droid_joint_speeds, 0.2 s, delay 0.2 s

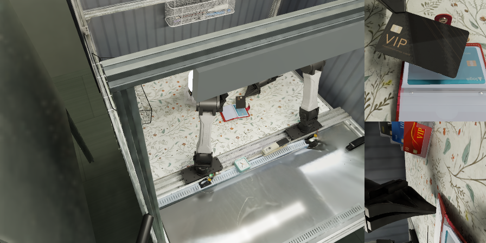R joints 4 113 51 -2 -72 28, 290 -117 66, 7 96 -27, -4 -27 -96, 0. L joints -26 110 60 -18 51 62, 286 43 16, -14 -80 -59, -99 16 1, 0. Camera -483 624 1173, 55 -24 -80, -40 -91 0

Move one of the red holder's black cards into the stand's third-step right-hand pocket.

[-0.01, 0.04, 0.01, 0.01, -0.02, 0.01, 1.00, 0.00, -0.07, 0.01, -0.01, -0.02, -0.02, 1.00]
